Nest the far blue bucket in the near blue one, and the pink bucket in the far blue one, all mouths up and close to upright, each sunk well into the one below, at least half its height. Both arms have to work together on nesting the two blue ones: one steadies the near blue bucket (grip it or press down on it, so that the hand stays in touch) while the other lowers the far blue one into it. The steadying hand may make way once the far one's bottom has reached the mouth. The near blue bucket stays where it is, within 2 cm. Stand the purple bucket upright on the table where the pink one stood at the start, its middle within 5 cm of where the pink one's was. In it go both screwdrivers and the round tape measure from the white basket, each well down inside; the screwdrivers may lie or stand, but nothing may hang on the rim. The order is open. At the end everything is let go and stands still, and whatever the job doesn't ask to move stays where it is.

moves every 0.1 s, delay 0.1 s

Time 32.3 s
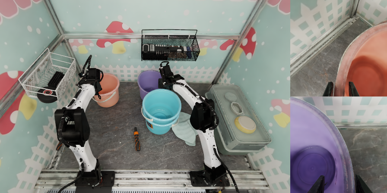C549 R538674426500575566600500500042 L413665403451573548570499571017

R509419470510502506500 L540420486511516497490
R509429482511502506500 L532428489512513497490
R521431484511503506500 L533426487513514496490
R533435482510503505500 L534429484512515495490
R541444479508503504500 L536431483510515495490
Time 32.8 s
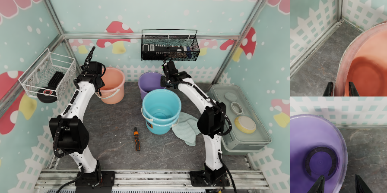C549 R541658416498572569600502500042 L424647399460571558580495560017

R546444479510503504500 L537430482511516494490
R544448479511501504500 L534432482512515494490
R527457486511500504500 L523447485510511495490
R524461489512498504500 L524450484509511495490
R526464489513498504500 L526448484510511495490
